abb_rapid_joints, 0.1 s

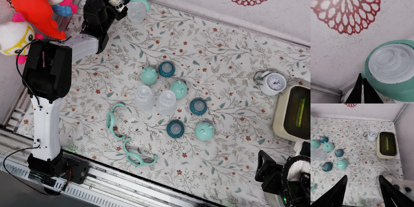R joints -5 46 52 -54 -7 -7, 236 -302 231, 69 7 -72, 10 -100 0, 71. L joints 2 145 96 44 6 41, 680 310 116, 99 -8 -9, -12 -75 -65, 6. Camera 156 7 762, 22 6 -97, 31 -95 1
T_ROB_R: MoveAbsJ [-4.9,45.8,52.1,-53.8,-7.3,-7.0], vmax, fine, tool0;
T_ROB_R: g_MoveTo 71.4;
T_ROB_L: MoveAbsJ [1.9,145.4,95.5,43.7,5.9,41.2], vmax, fine, tool0;
T_ROB_L: g_MoveTo 5.9;

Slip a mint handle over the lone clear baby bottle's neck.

T_ROB_R: g_MoveTo 72.1;
T_ROB_L: MoveAbsJ [1.8,146.6,95.2,44.6,5.5,40.3], vmax, fine, tool0;
T_ROB_L: g_MoveTo 0.0;
